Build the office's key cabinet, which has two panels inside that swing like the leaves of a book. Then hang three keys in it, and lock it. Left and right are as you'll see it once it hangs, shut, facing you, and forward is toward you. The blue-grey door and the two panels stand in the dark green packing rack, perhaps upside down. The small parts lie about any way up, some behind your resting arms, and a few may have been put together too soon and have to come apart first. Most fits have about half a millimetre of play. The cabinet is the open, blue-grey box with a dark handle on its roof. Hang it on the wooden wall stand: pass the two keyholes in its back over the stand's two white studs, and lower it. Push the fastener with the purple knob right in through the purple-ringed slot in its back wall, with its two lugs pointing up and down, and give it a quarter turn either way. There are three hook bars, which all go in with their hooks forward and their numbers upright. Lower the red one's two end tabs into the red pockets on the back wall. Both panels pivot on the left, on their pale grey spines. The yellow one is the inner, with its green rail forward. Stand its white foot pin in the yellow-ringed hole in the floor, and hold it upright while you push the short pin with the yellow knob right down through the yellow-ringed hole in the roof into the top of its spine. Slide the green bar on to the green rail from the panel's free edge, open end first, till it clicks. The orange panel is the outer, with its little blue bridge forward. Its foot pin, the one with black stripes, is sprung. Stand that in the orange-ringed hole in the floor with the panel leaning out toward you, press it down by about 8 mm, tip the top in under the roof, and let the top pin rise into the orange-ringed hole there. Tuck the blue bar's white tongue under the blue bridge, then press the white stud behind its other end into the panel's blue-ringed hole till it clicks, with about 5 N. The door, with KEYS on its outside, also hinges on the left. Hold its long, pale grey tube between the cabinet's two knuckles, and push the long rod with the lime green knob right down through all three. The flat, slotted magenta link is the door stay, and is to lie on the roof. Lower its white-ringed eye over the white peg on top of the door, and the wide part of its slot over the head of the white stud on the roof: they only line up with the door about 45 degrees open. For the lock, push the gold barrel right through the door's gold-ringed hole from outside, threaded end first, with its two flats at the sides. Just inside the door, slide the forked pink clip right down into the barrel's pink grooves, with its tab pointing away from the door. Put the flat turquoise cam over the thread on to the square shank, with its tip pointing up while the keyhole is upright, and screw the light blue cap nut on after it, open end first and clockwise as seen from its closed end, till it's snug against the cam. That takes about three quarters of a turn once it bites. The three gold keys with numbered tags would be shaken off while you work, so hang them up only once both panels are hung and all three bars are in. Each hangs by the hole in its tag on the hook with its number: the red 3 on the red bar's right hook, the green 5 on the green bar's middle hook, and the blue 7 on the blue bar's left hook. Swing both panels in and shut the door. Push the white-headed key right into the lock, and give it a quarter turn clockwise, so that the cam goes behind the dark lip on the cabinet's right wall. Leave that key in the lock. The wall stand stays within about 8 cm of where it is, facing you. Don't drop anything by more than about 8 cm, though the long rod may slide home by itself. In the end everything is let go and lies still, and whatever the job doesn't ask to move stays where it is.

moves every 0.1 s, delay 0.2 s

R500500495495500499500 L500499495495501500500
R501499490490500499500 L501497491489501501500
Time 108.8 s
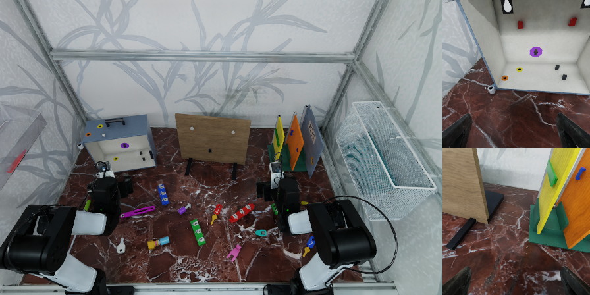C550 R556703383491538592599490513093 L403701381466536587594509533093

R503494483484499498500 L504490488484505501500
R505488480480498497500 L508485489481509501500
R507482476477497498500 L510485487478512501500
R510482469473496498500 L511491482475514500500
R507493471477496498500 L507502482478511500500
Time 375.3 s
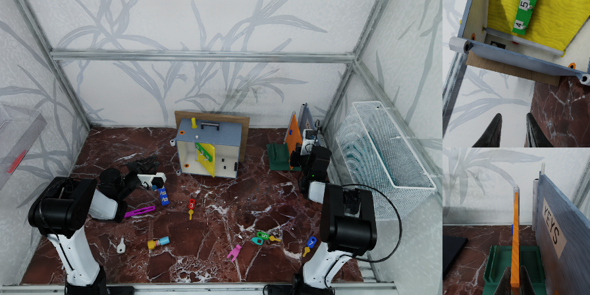C550 R583683407500525597600501500006 L447688393557504582522596481027

R504501500
R504501500
R503501500
R503501500
R503501500
R503501500
R503501501
R503501501
R503501501
R503501500
R503501500
R503501500
R503501500
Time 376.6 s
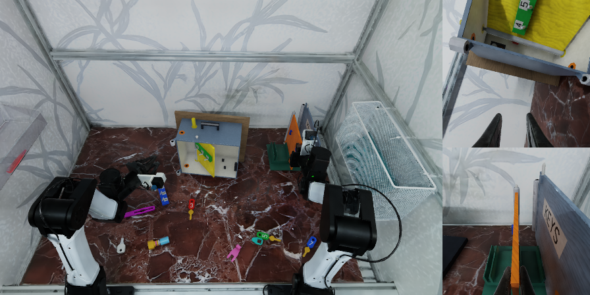C550 R583683407500525597600500500006 L447688393557504582522596481028

R503501500
R503501500
R503495500
R502490500
R503485500
R502481500
R502476500
R502471499
R502465499
R502459499
R502453500504501500495
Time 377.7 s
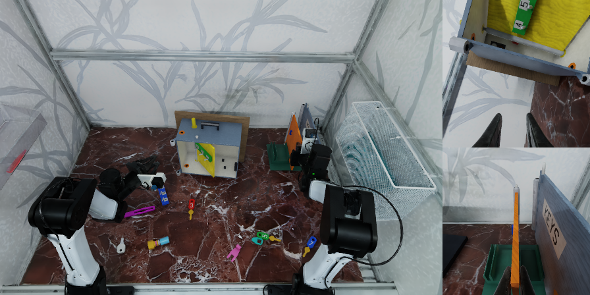C550 R583682407500529596600500500006 L447688393557504582522596481027

R502446501506501500495
R502449501507501500495
R501451502509501499495
R501454502511501499495
R501455503512501499495
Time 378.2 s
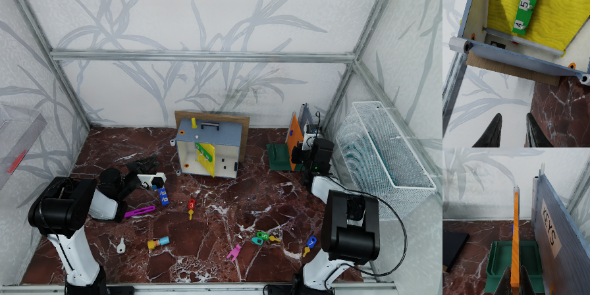C550 R583680406500535594600501499006 L447688393557504582522596481027

R501454504512500499495
R502454504512500499495
R502456504512500499495
R501465503510500499495
R502481502507500499495
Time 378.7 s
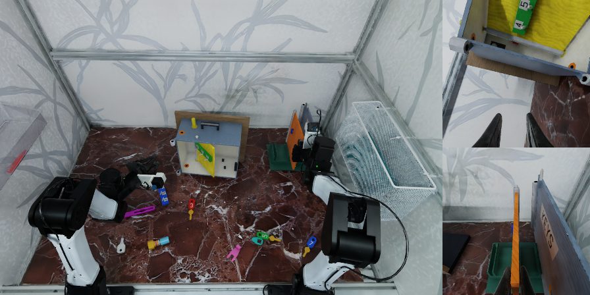C550 R583673407500531595600501499006 L447688393557504582522596481027

R501495502
R500503501
R500506501
R500506500
R500507500
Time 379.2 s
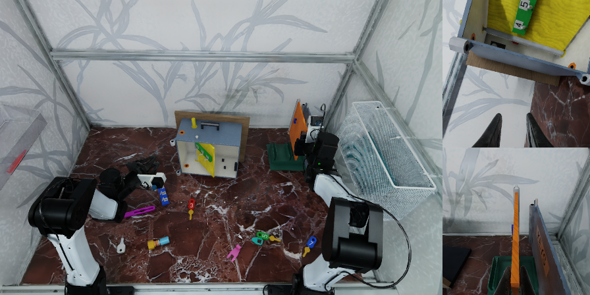C550 R583667407501524597600499499006 L447688393557504582522596481027

R499507500
R499507500
R499508500
R500508500
R500507500
R499506499
R499504499
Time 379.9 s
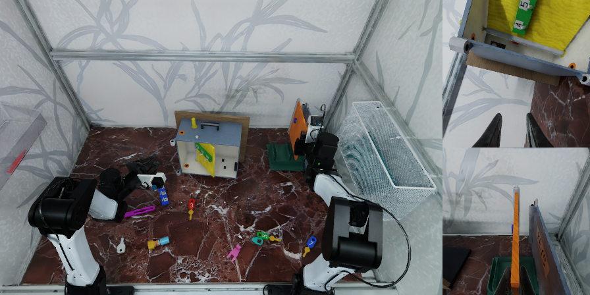C550 R583667408501524597600499499006 L447688393557504582522596481028

R499503499
hold
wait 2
R489489494503499499495
R479478489508498497495
R468462479514497495495
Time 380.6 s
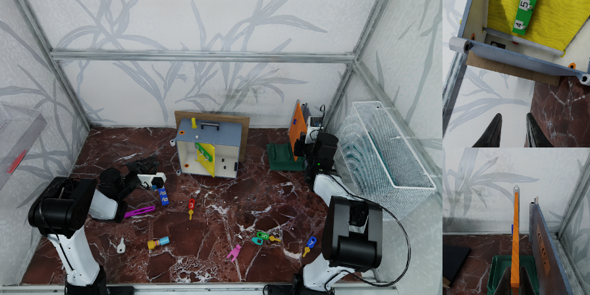C550 R583668407501525597600499499006 L447688393557504582522596481028

R461442472520496494495
R460429466525496494495
R462427464526496495495
R463434461525495497495
R463442460523495499495
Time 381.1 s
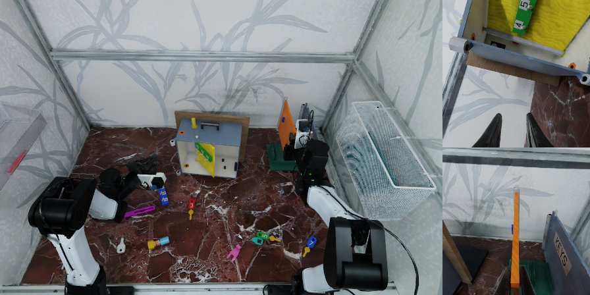C550 R566656397492509599599494508006 L447688393557504582522596481028

R467452463520495500495
R472458466518495501495
R476462468516495502495
R487471478512498502495
R484474476511496503495
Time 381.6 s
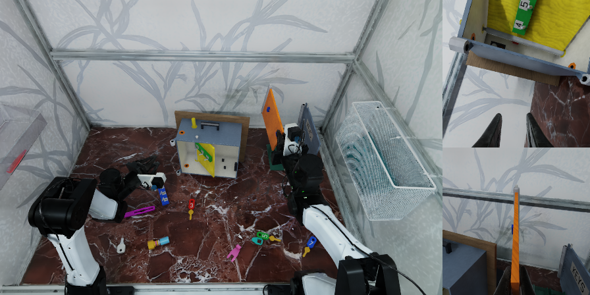C550 R551641384480487597598491519006 L447688393557504582522596481028

R481475474510494504495
R479478473509494504495
R476478470509491505495
R474480469508490506495
R475484470507490506495
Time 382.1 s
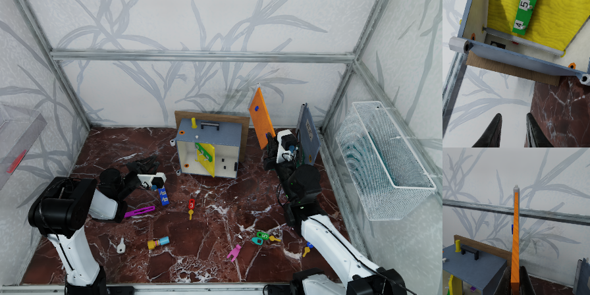C550 R541635375470477593595491529006 L447688393557504582522596481028

R472488470505488507495
R471492471503487507495
R477494476502489506495
R477498476501489505495
R475502475499488505495
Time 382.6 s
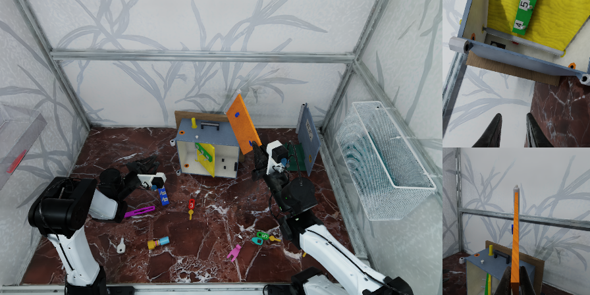C550 R528634365455472585589494545006 L447688393557504582522596481028

R472504475499487505495
R471508476497487504495
R472511477496489502495
R477510481496491501495
R478517486495494499495
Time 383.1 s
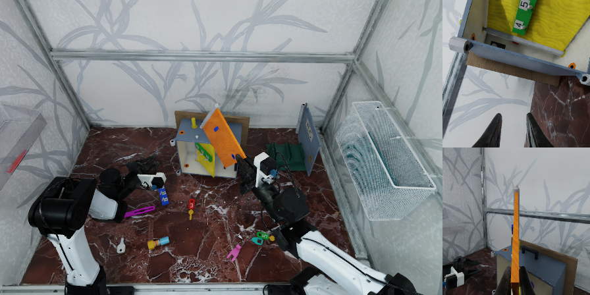C550 R516639356441474576580498561006 L447688393557504582522596481028

R480524491494496497495
R485523495494498497495
R487528500494502493495
R490529504494506491495
R491527505495506492495
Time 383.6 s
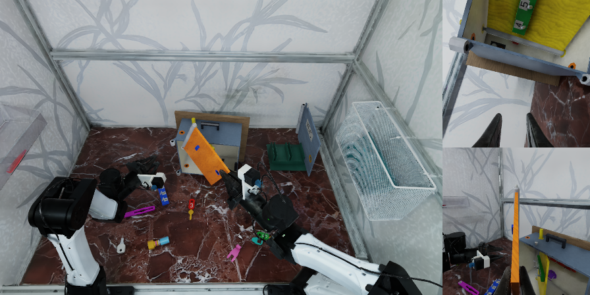C550 R506648351433482572573499568006 L447688393557504582522596481028

R492534509495508489495
R494538511495510486495
R494534510496510487495
R495532512497512489495
R496529514498513491495
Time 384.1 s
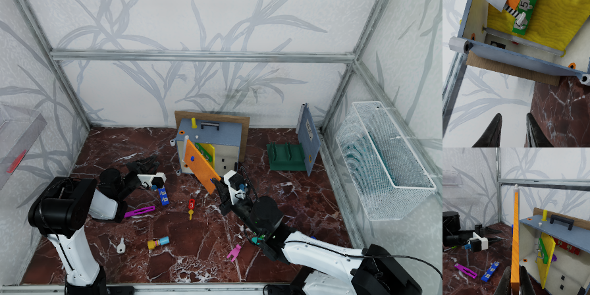C550 R501662353435498576576493565006 L447688393557504582522596481028

R498521513499513493495
R496509509501510497495
R494497506503507500495
R491493505504505502495
R490491504504505502495
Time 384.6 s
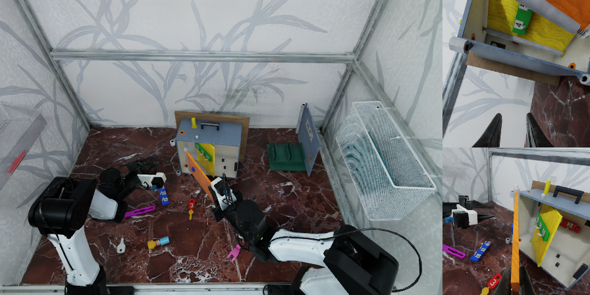C550 R498676355443511581580487558006 L447688393557504582522596481028

R490488504504504503495
R491485504504504504495
R492485505504504504495
R492487505503504503495
R491489504503503503495
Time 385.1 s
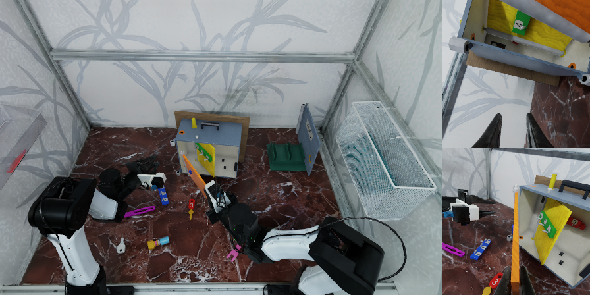C550 R495679355444511582581485557006 L447688393557504582522596481028

R494488504503503503495
R496487504503503503495
R498485504503503503495
R497485503503502503495
R497485503503502503495
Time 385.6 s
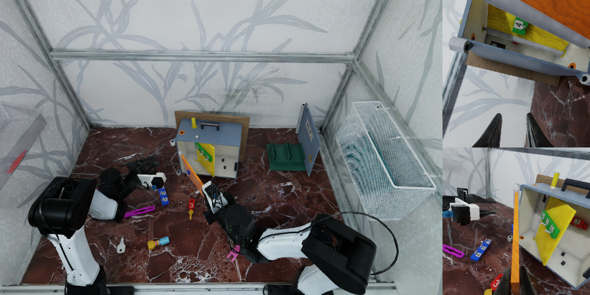C550 R493680356445512583581485556006 L447688393557504582522596481028

R497485503503502503495
R498487502502502503495
R499492502
R501497501
hold
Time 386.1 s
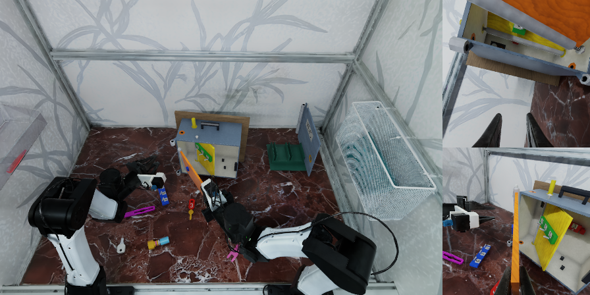C550 R492677356446508584583486555006 L447688393557504582522596481028

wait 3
R498501502501500500495
R497503504501501500495
R496503505
R496506506501502500495
R496506506502503500495
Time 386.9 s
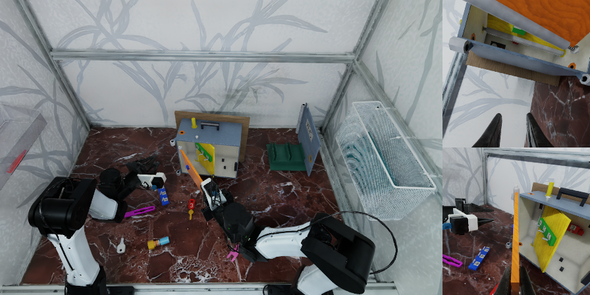C550 R492677357447508584583486554006 L447688393557504582522596481028

R495506507502503500495
R495506507502503500495
R495504507502503501495
R495504507502503501495
R495506506
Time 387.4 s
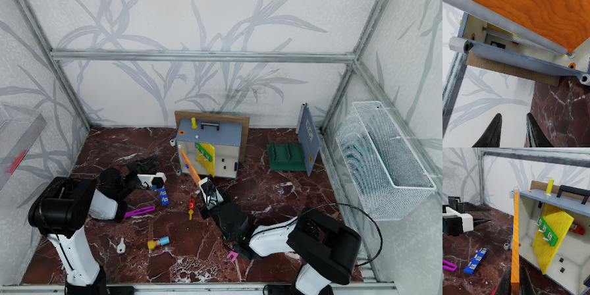C550 R490679360450506586585485550006 L447688393557504582522596481028

R495507506
R496507506501502500495
R497508507
R498508508501503500495
R499509508
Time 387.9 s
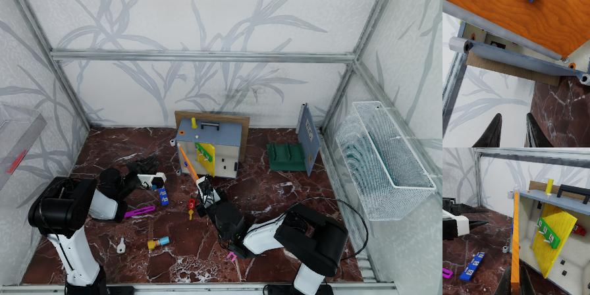C550 R488680362452504588587486548006 L447688393557504582522596481028

R500507507
R500508507500502499495
R499508507500503499495
R499510507
R500510506
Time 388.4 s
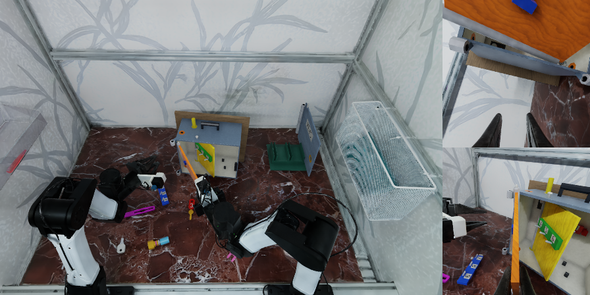C550 R487681364453503588588486546006 L447688393557504582522596481028

R502508504
R502506503
R501506502
R501506502
R501507502
R501506502
R501505501
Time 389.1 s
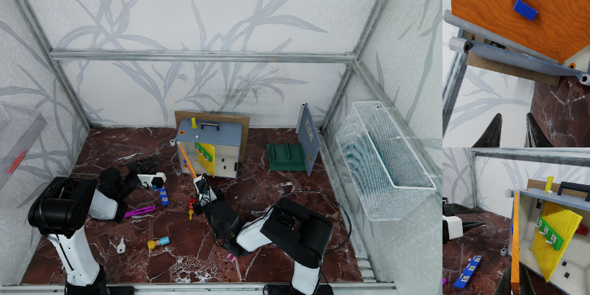C550 R487682365455503589588486545006 L447688393557504582522596481028

R501502501
R501501501
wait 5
R500501502498500501495
R500502504496500502495
R499502504497500501495
R499502502497499501495
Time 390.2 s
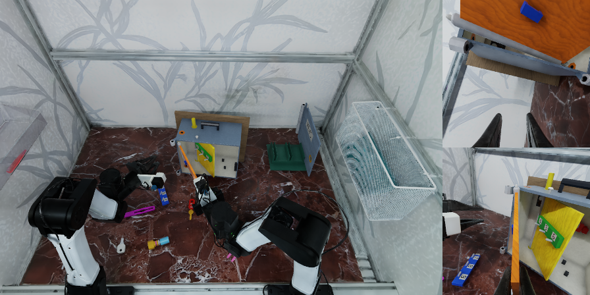C550 R487683366456504589588486545006 L447688393557504582522596481028

R498503499497499500495
R498503499497499500495
R498503499
R498502499
R499501499
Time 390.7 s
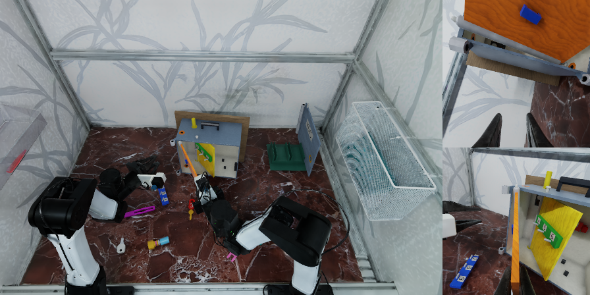C550 R487684366456505590589487544006 L447688393557504582522596481028

R499499499
R499498499
R499498499
R500498499
R500498498
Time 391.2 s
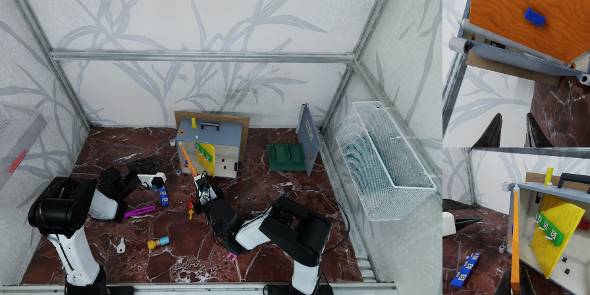C550 R487684367456506590589488544006 L447688393557504582522596481028

R500499499
hold
hold
hold
hold
